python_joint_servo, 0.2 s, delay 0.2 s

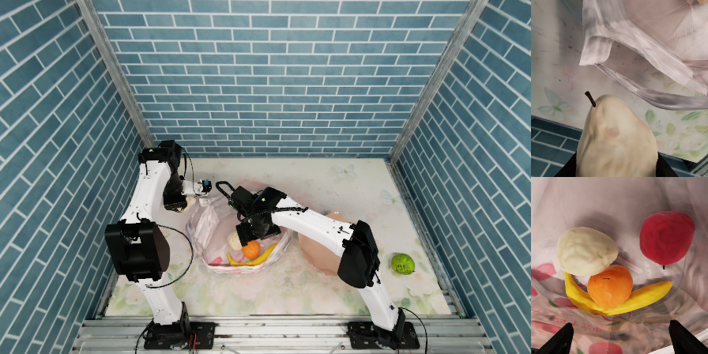R joints 57 126 119 -73 4 34, 265 79 122, 14 12 -98, 37 -93 -6, 85. L joints 4 106 104 -82 -4 79, 361 343 179, 10 8 -99, -96 -26 -12, 54. Camera -125 53 886, 65 0 -76, 0 -100 0
right.servo_j([0.986, 2.196, 2.081, -1.276, 0.064, 0.596])
right.gripper.move(0.085)
left.servo_j([0.078, 1.848, 1.817, -1.427, -0.073, 1.387])
left.gripper.move(0.054)

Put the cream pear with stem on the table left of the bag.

right.servo_j([1.010, 2.299, 2.183, -1.337, 0.043, 0.602])
right.gripper.move(0.084)
left.servo_j([0.298, 1.803, 1.527, -1.148, -0.143, 1.086])
left.gripper.move(0.047)
